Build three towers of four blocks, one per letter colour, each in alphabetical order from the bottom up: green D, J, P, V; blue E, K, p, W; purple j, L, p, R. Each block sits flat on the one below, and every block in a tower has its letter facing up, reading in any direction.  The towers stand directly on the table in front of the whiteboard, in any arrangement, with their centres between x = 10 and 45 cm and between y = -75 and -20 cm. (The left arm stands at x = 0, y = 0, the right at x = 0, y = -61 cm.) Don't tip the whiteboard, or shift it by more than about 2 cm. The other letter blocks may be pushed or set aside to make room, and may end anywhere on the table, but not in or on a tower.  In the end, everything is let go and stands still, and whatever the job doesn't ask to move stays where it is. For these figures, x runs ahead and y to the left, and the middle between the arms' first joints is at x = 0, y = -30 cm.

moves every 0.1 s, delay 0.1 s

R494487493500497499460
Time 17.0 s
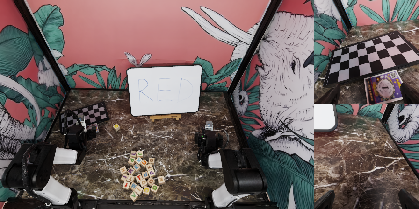C550 R579708375534546582594475475094 L403700379470538587595524522093

R489475487500495499460
R476468471494489497471
R466472457486484495491
R459490444474480493495
R458506436466479491500
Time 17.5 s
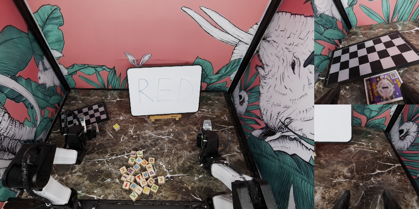C550 R568692366523545586596473489046 L403700379470538587595524522093

R458512434461478489500
R459513432461478488500
R462515431460479485500
R464516431460480484500
R466512432463482484500
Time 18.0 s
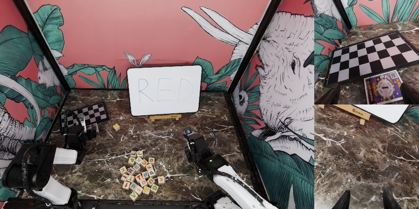C550 R544693345502576565587466536046 L403700379470538587595524522093

R467506435466483485500
R466503436469483487500
R464499439471483490500
R462500441471483491500
R461502442471483491500
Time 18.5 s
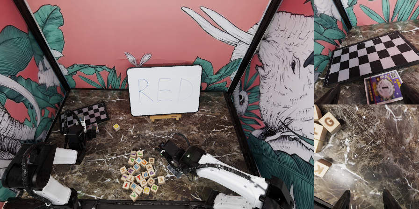C550 R524696323500595533564475573046 L403700379470538587595524522093

R463502447473484492500
R466500451475485494500
R476495462481489497500
R484491470486491500500
R495491481491495500500
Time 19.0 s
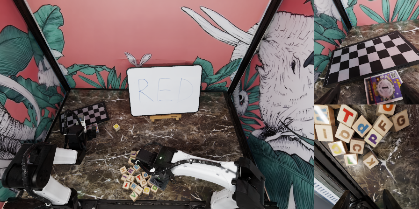C550 R508698307500600508547493588046 L403700379470538587595524522093

R501493488494497499500
R504495493496498497500
R504496495497498497500
R504496496498499497500
R504496496498499497500
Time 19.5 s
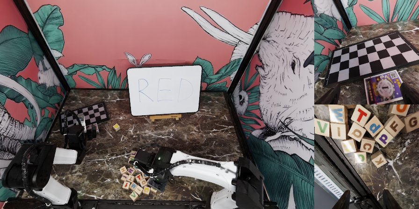C550 R508696305499600504545497589046 L403700379470538587595524522093

R503497497498499498500
R503499497
R502500498
hold
hold
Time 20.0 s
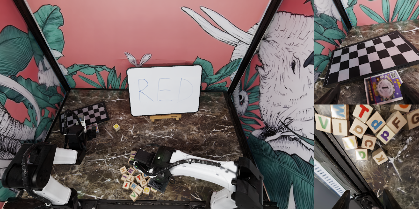C550 R509696304501600502545498589046 L403700379470538587595524522093

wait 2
R498508499501500501500
R496516498502500503500
R494523497505500512500
R494526497508501521500
R494527498507501519500
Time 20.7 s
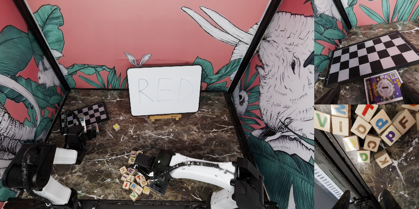C550 R510703302497600504542498591046 L403700379470538587595524522093

R489526501505502514500
R485519504503502509500
R489513504502503505500
R492505503502503504500
R495503502501503503500
